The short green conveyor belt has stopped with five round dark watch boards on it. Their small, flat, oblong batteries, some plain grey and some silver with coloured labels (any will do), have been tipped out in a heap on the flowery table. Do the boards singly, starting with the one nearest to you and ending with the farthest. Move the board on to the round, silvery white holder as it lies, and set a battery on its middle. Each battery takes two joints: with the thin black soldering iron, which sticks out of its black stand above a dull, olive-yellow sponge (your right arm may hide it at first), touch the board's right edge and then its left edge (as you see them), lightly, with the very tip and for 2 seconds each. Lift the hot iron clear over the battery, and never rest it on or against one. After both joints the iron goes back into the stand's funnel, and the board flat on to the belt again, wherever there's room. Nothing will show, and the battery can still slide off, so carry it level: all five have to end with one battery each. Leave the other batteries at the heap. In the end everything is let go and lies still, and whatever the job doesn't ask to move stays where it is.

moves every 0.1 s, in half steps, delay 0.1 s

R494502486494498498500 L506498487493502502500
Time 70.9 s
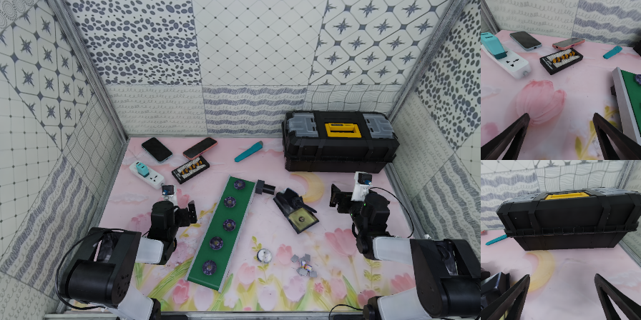C550 R592691379498531595600508500088 L449709371503550587600490502089

R489504474486496498500 L514496475486504504500
R477504447475492494492 L525490453475510507494
R467506427465488491492 L532488437463512509494
R472516437467490492495 L521496448467508511500
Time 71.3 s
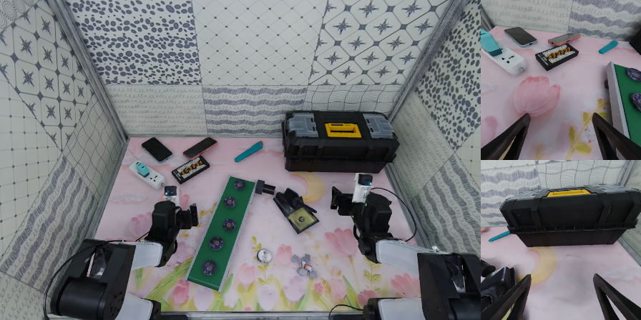C550 R590689374496536593600508501082 L452707367506555583600491498085

R474536429457490491493 L519506441460508513500
R477548421449492488493 L518516428452508514500
R479532435459492489500 L516512436458508514500
R477514432462492488494 L519500433460508513492
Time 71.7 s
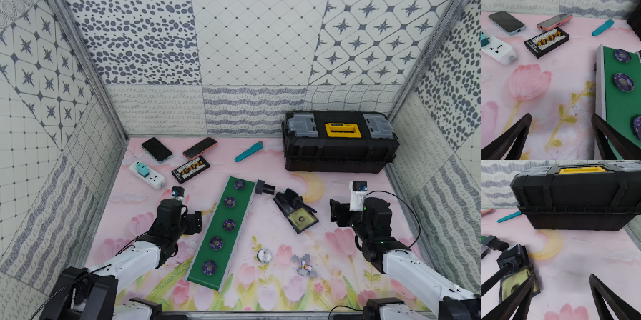C550 R585692364492552585600505506074 L457705359509568573600495492083

R477516426456492486494 L518502424455508515492
R481512435464492489500 L512502435462506513500
R482512429462492488494 L513494433460506513495
R483516419458492487494 L513494425457506516495
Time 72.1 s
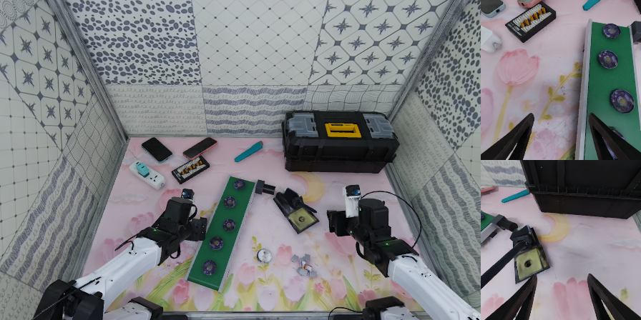C550 R581692355490565575599503511067 L462704350511580559599498485075

R484510432464494489500 L510492436464504514500
R483506428463494490493 L513492431462506513500
R483510419459496489493 L510496421457504516500
R488506431467496492500 L508494435464504514500
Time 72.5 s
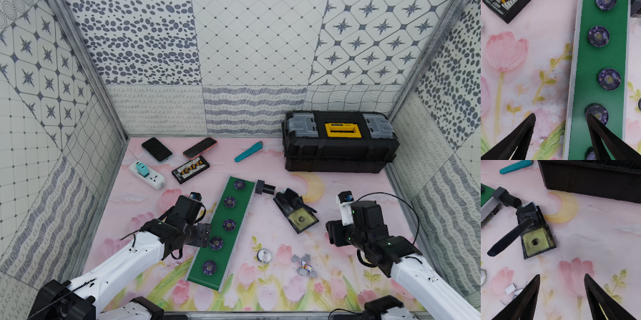C550 R576694345489579561598500517058 L467702342510589544598500479072

R487506427464496489494 L512492428460506515492
R488510419460496487494 L513492418455506517492
R487506435468496490500 L510492434462504513500
R490512432466498489494 L515490427460506513500
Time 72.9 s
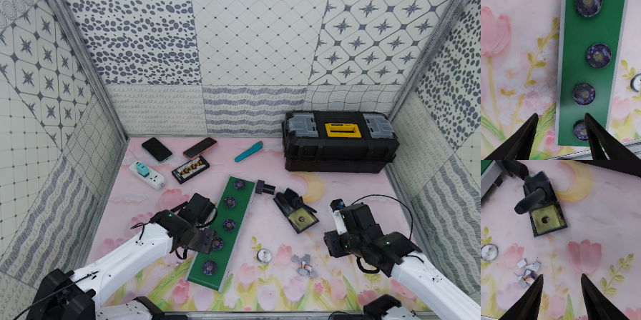C550 R572695335489588546597500524050 L471700333506596528596502473064

R491520424460498487494 L514490416455508515500
R490514438468498490500 L510490430462506513500
R489516434466498489493 L508488435465506512493
R488518431466498489493 L500488439469502511493
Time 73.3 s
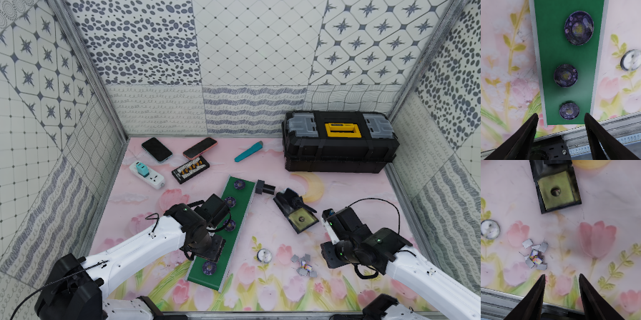C550 R569699325492595529596499527043 L476698325503599512594501467063

R486514437469496492500 L502488448472502510500
R488514444471498493494 L497496461481500509500
R490514453475500494494 L491502474485498508500
R489512457477498495500 L489506482489498507500
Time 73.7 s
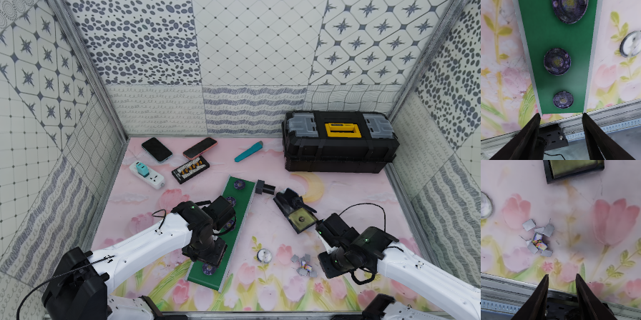C550 R567703317497599515595499531034 L477698320501600502594500465058

R491510462480498498500 L490508484492498506500
R494506467482498496500 L490508484492498506500
R496504472484500497500 L490508484494498505500
R498506472485498495500 L488510484494500506500
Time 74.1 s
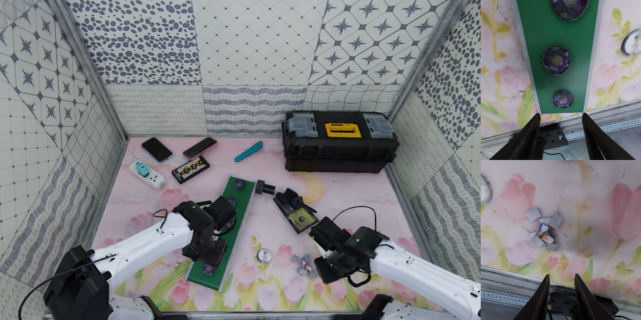C550 R565705313497600507595501532033 L478698320501600501594500466058

R500504475487498496500 L488510486494500506500
R498504472487498496500 L490508486494500505500
R501506471485498495500 L489510488494500505500
R502506473487498496500 L488510486494500506500
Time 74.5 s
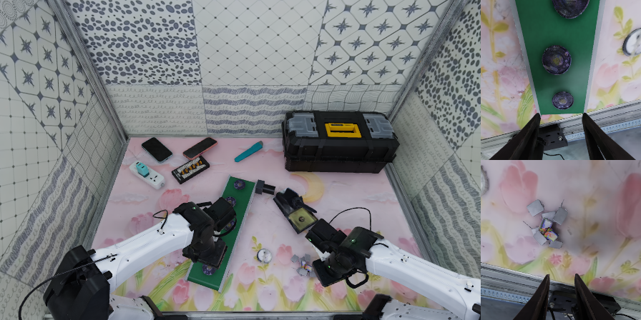C550 R564706312498600503594501533033 L478699319500600501594500466058

R505504478489500494500 L489508488494500506500
R506500481491500495500 L489506488494500506500
R507500483491500495500 L489506488494500506500
R509500484493500496500 L488504486494498506500
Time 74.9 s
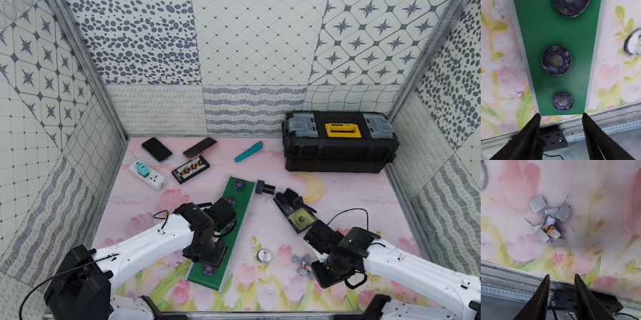C550 R563707310498600501594502534033 L478700319500600501594500466058

R509500484493500496500 L488504486494500506500
R508500488493500496500 L488504486494500505500
R505500491 L489504488494500505500
R502498494 L492502491
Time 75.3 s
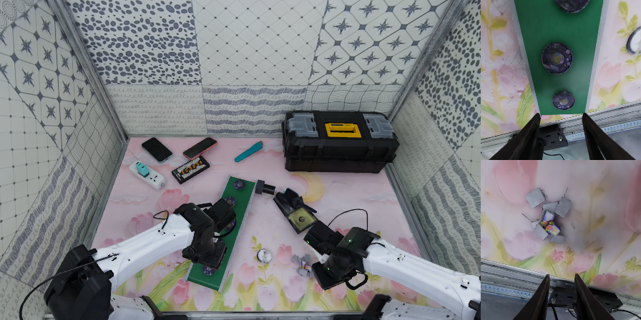C550 R564707309499600498594501533033 L477700319499600500594501466058

L495500494
hold
R497496503
R496496505
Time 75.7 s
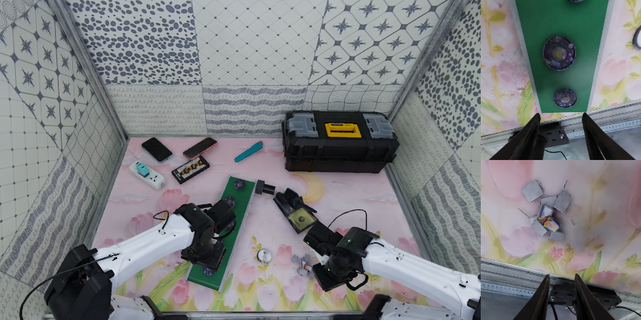C550 R564707308501600496594501533033 L476701318498600498594501466058

R496498505
R499498504
hold
hold
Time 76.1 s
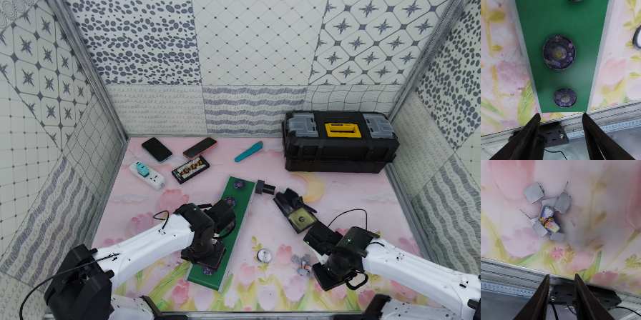C550 R564707308500600497594501533033 L476701318498600498594501466058

R493500510502494501500 L504508501
R485502520502488501500 L506518500
R469506538502476501500 L512530502
R456508553502466501500 L518538504
R446510565503458503500 L517540507
R442510572505454504500 L516540509
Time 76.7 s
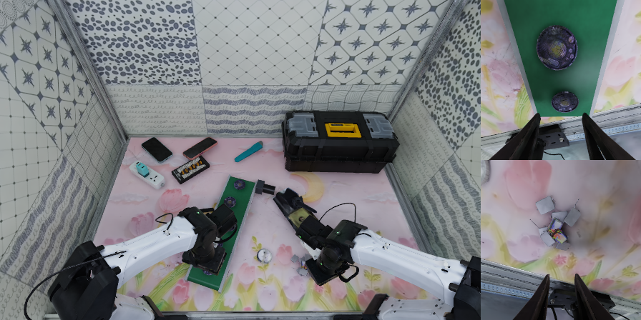C550 R559707313502600495590500543033 L476705316496600496594502465058

R444508570505454504500 L513532511506498495500
R452508565505456504500 L513524512506498495500
R463508551503462503500 L513516512506498495500
R472508542501468503500 L511510512
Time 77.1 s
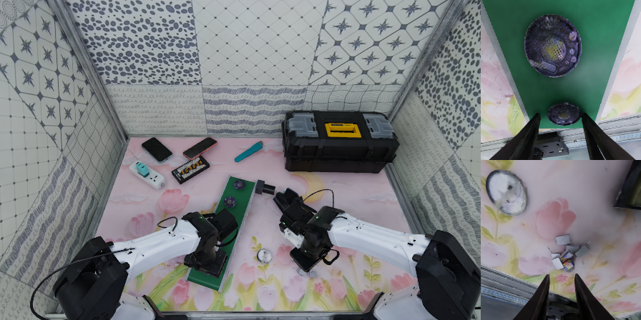C550 R550708323501600496579501561033 L477710316497600497594502466058

R479508533502474501500 L510506509
R484508531502478501500 L508504509
R491506522502484501500 L508504509
R495512515500490500500 L508504509
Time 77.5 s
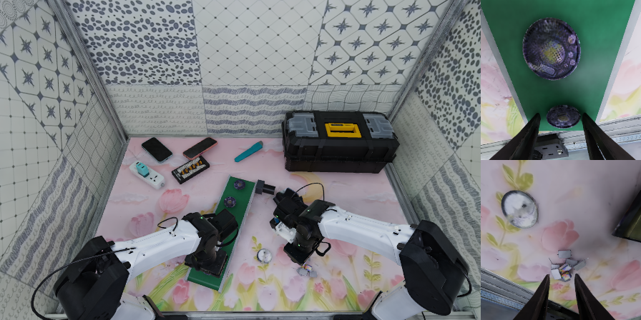C550 R546709328501600497572502570033 L477710316497600497594502466058

R501516509500494500500 L508504509
R502522507 L508504509
R503520505 L508504509
R505524504 L508504509
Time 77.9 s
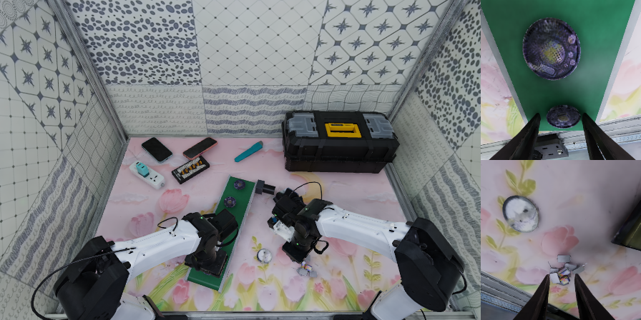C550 R545710329500600498570502572033 L477710316497600497594502466058

R508528500 L508504509
R509526497 L508504509
R512522495 L508504509
R509516497 L508504509
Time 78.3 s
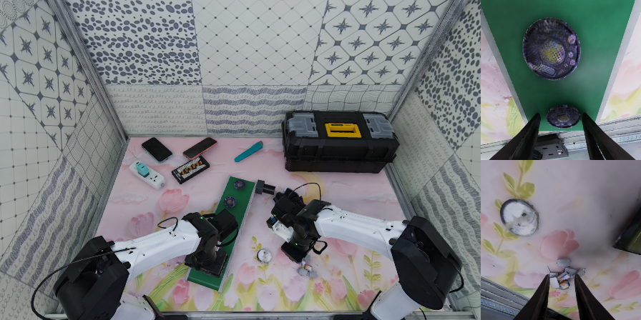C550 R544711330500600498569501572033 L477710316497600497594502466058

R510516495 L508504509
R512516495 L508504509
R512516495 L508504509
R509512497 L508504509
